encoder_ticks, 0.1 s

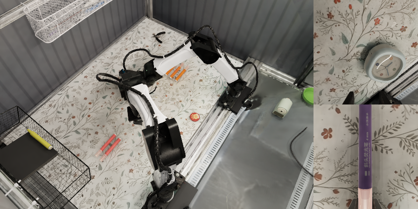R joints 42 129 92 -29 22 38, 419 -4 29, 52 -1 -85, 0 -100 1, 14. L joints -31 91 77 -79 9 14, 215 149 155, -12 -10 -99, -70 -70 16, 30. Camera -95 497 998, 32 -44 -84, -81 -59 0
2526,3514,3099,1722,2293,2477,14,1699,3079,2922,1153,2145,2211,30

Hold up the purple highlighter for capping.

2525,3522,3078,1746,2291,2473,0,1699,3079,2922,1153,2145,2211,31
